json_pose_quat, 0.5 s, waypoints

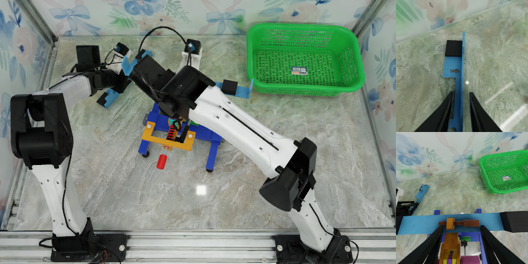R 391 23 235, 69 -18 -70, -25 -97 0, 66. L 558 258 32, 58 -38 -72, -54 -84 1, 30. Camera -2 0 844, 39 1 -92, 0 -100 -1
{"right": {"position": [0.391, 0.023, 0.235], "rotation": [0.048, 0.916, -0.119, 0.381], "gripper": 0.066}, "left": {"position": [0.558, 0.258, 0.032], "rotation": [0.110, 0.889, -0.262, 0.360], "gripper": 0.030}}

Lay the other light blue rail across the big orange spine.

{"right": {"position": [0.391, 0.022, 0.234], "rotation": [0.048, 0.914, -0.119, 0.384]}, "left": {"position": [0.572, 0.250, 0.022], "rotation": [0.104, 0.887, -0.257, 0.369]}}
